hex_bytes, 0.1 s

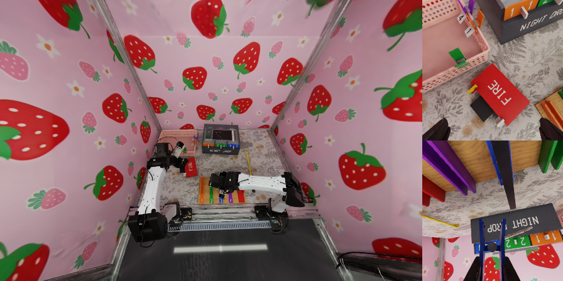R 100 748 317, 7 75 66, -95 -14 26, 22. L -198 684 406, 30 76 57, 88 1 -47, 94. Camera 893, 0 77 63, 100 0 0

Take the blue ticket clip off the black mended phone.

7777AB82085B7C9983DE2800800800800800800000
